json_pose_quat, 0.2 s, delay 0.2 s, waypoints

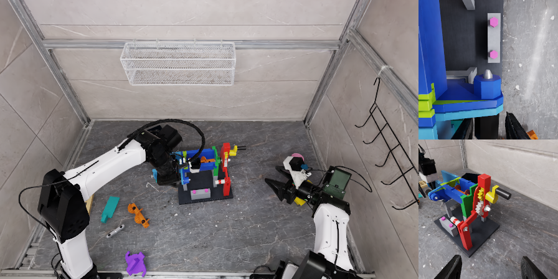R 287 -287 217, 65 72 -25, 74 -67 0, 60. L 308 48 143, 3 -25 -97, -99 -14 0, 35. Camera -115 -77 873, 65 1 -76, 1 -100 0
{"right": {"position": [0.287, -0.287, 0.217], "rotation": [0.249, -0.722, -0.318, -0.561], "gripper": 0.060}, "left": {"position": [0.308, 0.048, 0.143], "rotation": [0.085, 0.748, -0.652, 0.097], "gripper": 0.035}}

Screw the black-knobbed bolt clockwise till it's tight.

{"right": {"position": [0.287, -0.286, 0.217], "rotation": [0.249, -0.721, -0.319, -0.563]}, "left": {"rotation": [0.083, 0.749, -0.651, 0.096], "gripper": 0.029}}
